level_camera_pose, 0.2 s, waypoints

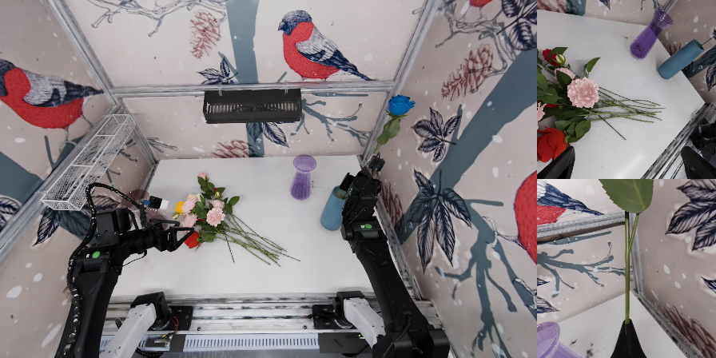R 293 530 473, 43 7 90, 89 14 -43, 0. L -284 624 327, 67 49 56, 75 -46 -48, 94. Camera 871, -2 77 64, 100 2 0
R573632368543507590589514457000 L429656332567549556575454452094

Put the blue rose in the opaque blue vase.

R570647370543502590589518457000
